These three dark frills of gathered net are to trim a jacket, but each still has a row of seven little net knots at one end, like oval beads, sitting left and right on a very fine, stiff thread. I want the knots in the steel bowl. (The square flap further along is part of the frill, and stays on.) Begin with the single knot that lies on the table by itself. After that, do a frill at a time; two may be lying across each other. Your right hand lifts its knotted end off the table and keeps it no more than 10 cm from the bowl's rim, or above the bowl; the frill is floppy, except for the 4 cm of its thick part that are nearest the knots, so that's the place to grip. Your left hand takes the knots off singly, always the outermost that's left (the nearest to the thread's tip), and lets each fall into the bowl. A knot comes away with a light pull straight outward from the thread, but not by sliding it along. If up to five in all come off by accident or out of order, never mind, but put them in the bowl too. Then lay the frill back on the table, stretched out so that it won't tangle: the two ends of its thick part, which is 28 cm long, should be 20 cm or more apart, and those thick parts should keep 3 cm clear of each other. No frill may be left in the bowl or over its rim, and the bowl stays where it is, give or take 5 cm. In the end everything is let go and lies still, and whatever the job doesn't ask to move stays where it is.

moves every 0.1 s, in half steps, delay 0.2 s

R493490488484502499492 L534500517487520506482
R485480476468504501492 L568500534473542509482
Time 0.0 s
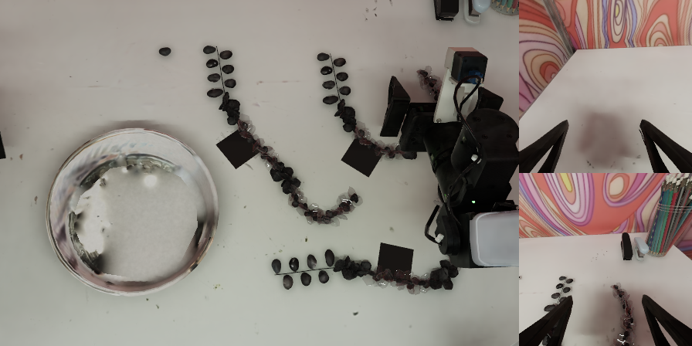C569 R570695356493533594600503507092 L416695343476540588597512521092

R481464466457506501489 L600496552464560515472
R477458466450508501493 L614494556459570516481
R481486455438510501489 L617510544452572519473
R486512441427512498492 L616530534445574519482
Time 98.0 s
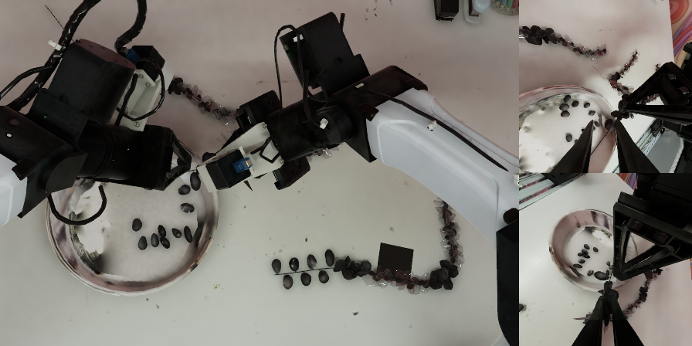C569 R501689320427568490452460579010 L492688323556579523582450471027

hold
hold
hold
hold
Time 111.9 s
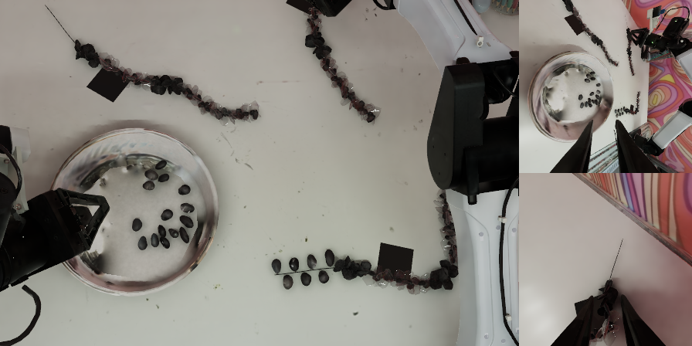C569 R531709403449575542563500577035 L470676305551566555573433513027

R514458485
R527416472
R536400440489520502500
R537378419485540505500
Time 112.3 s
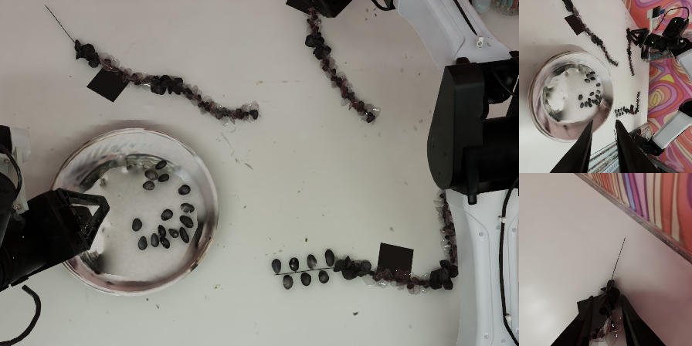C569 R531710400449577538563503578035 L470676305551566555573433513027

R536382404481562507500
R534404403478576508500
R530436398474586507500
R527456396471590508500
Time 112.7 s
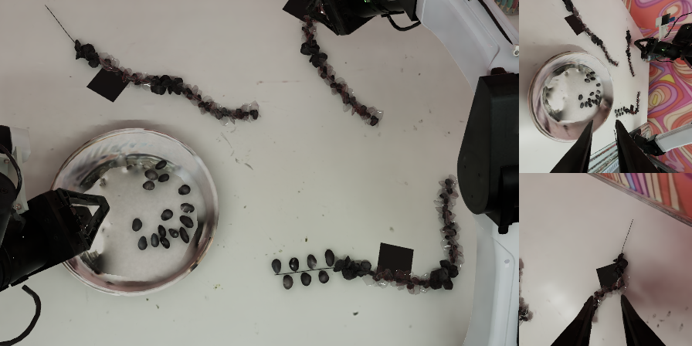C569 R536698383455582537578515561035 L470676305551566555573433513027

R528460397471592508500
R532456399471594508500
R535454397471596508505
R538460389468596506505
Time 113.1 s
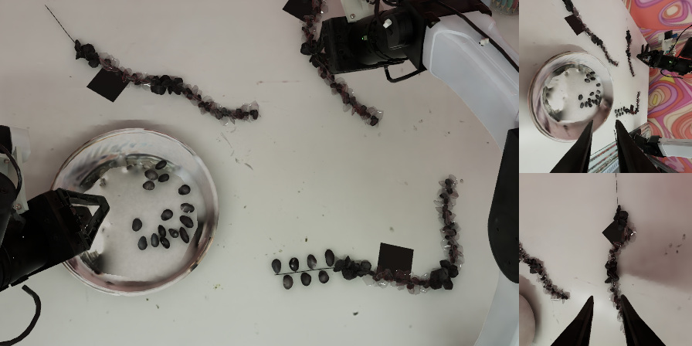C569 R538697363468588534594526522035 L470676305551566555573433513027

R539470380465596506500
R539478373463596505500
R539484368462596504500
R539486368462596504500
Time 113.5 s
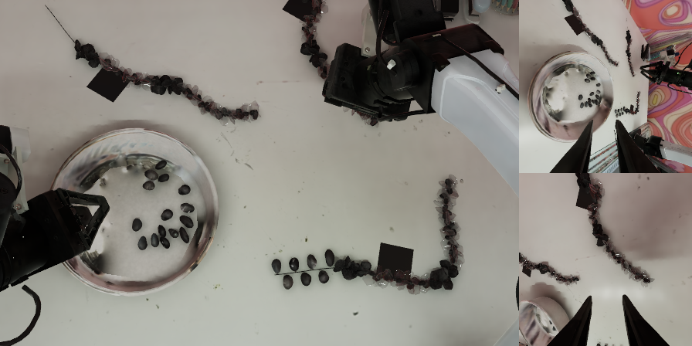C569 R542694345477593528593530477039 L470676305551566555573433513027

R539488368460596503500
R542490365460596503500
R538492363460594503500
R538492360459594505500
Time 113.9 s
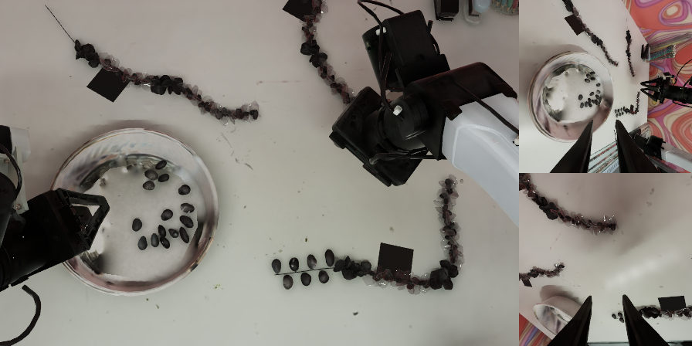C569 R545694325483597516572523435039 L470676305551566555573433513027

R534494358456592505500
R533496357456592505500
R525494397468566501500
R518494438479542499500
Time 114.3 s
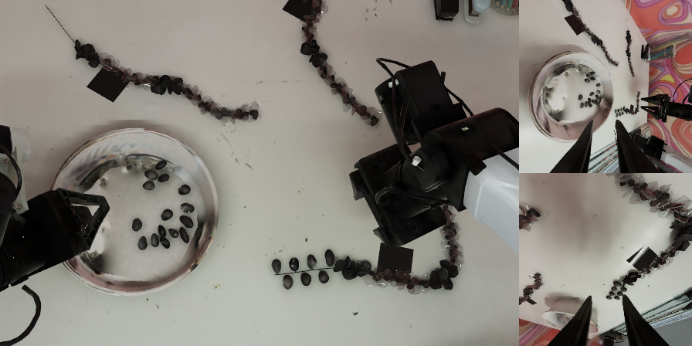C569 R550695304483598502537509407039 L470676305551566555573433513027

R512492474491522496500
R511496483494512494500
R511496486497508493500
R513496487497504493500
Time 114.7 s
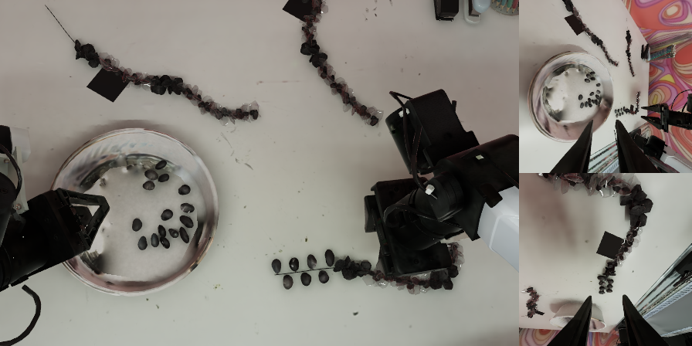C569 R551694298481598498521502402039 L470676305551566555573433513027

R512496489499502494500
R510496492
R509498497
R506500499
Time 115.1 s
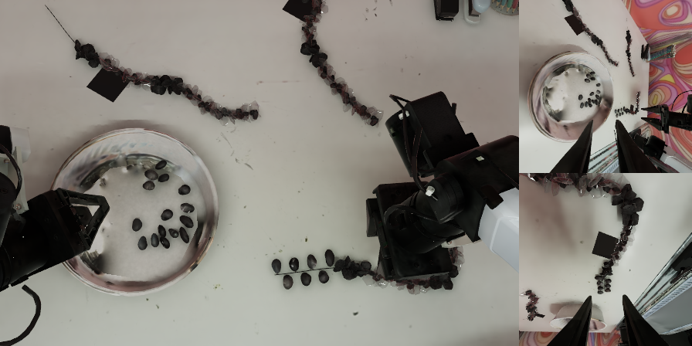C569 R551694296482598496519500402039 L470676305551566555573433513027

R504502500
hold
hold
hold
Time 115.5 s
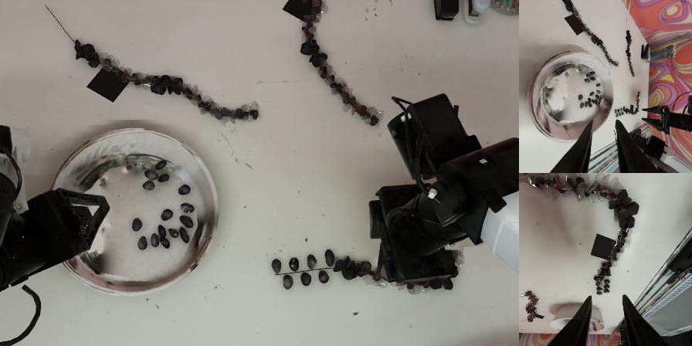C569 R552694296483599496519500402039 L470676305551566555573433513027

hold
R493528500
R488552500
R486564500
R481558511
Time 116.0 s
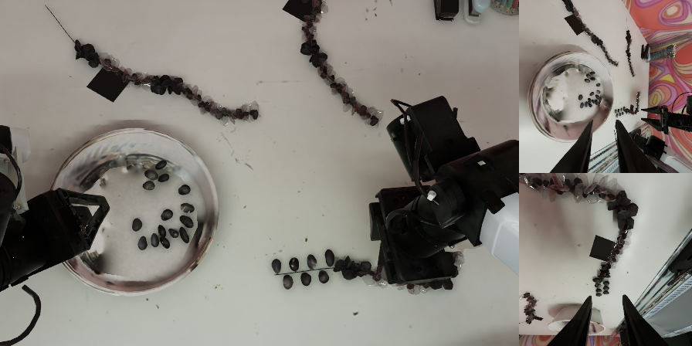C569 R552697294484599495520498402039 L470676305551566555573433513027

R481540519507500504500
R483532520507500504500
R484528518505500503500
R484528514
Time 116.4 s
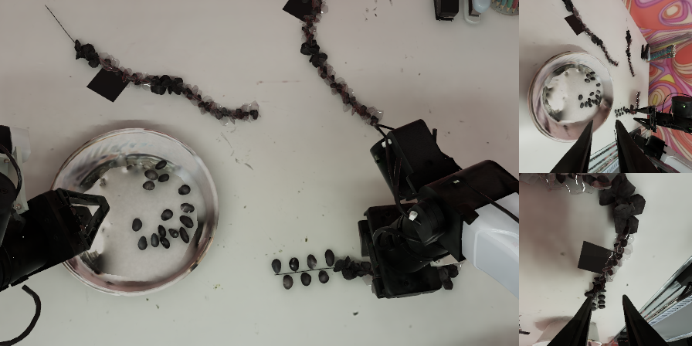C569 R551705293484599495520498402039 L470676305551566555573433513027

R486526510
R489524510
R489522510
R489522510
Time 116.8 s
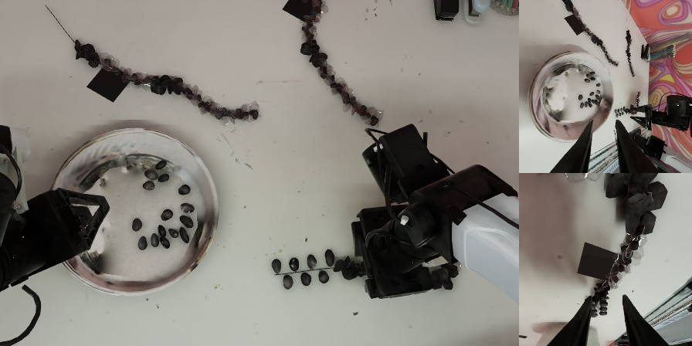C569 R550708294484599495521498402039 L470676305551566555573433513027

R489522510
R490516508
R493510507
R493506507
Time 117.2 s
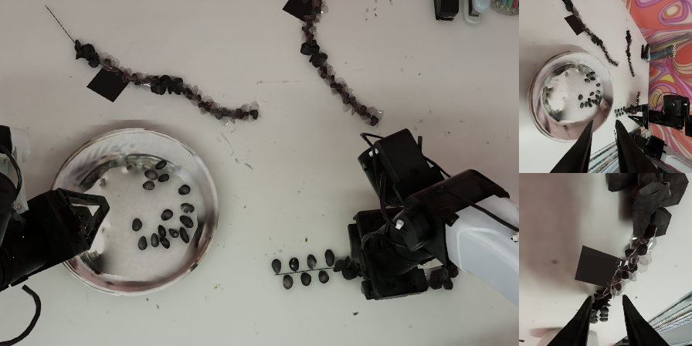C569 R549711294484599495521499402039 L470676305551566555573433513027

R494504506
R495504504
R495504504
R495504504
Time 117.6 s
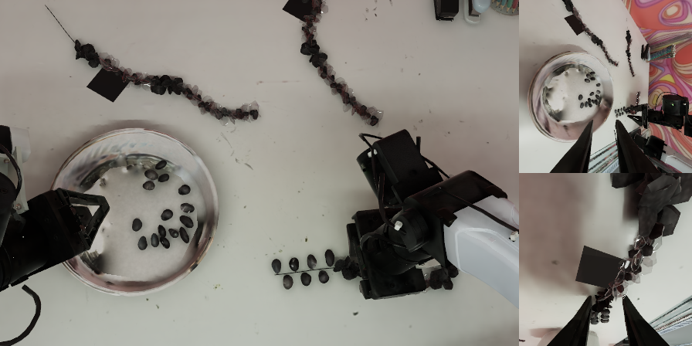C569 R549711294484599496521499402039 L470676305551566555573433513027

R496504502
hold
hold
hold
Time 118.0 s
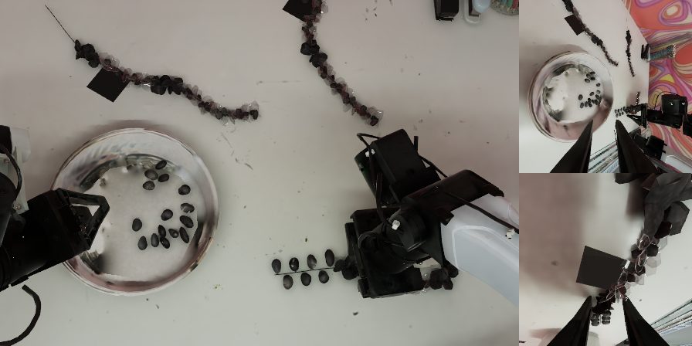C569 R549712295484599496520499402039 L470676305551566555573433513027

hold
hold
R498506499500500500481
R498514499500500500481
R501512498500500500468
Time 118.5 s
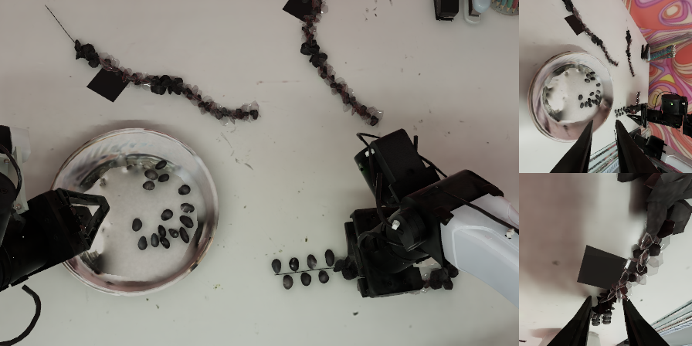C569 R549712295483599496520500402032 L470676305551566555573433513027

R503512495498500499478
R503512495498500499490
R503512495498500499490
R503512495498500499490
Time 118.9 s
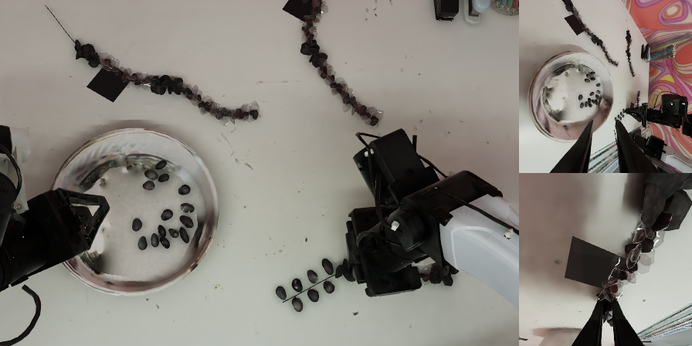C569 R548712296483598497520501402010 L470676305551566555573433513027

R490484501501498503490
R477458509503496507490
R464434515507494512490
R469438518508496510490
R463434521509494513490
R458434521507492512490
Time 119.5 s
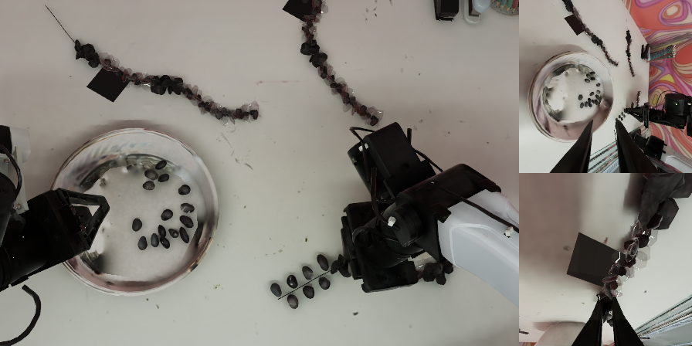C569 R544707298480598500523505403010 L470676305551566555573433513027

R450428525509490513490
R441432536509490515490
R438444537506490513490
R437452538506492513490
